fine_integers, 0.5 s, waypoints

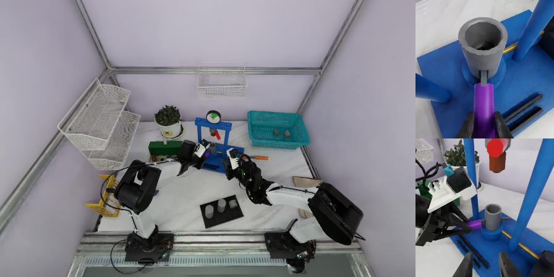R 327 -36 158, 81 52 -26, 54 -84 0, 29. L 401 72 69, 56 -52 -65, -69 -72 -1, 19. Camera -117 57 869, 63 -1 -77, -1 -100 0
32683,-3626,15800,-21673,-6390,-16562,2913,40115,7215,6877,24163,-9706,11214,1947

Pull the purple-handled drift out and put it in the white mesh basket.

32669,-3642,15775,-21697,-6395,-16544,2834,33908,13189,9324,24368,-9882,11138,0
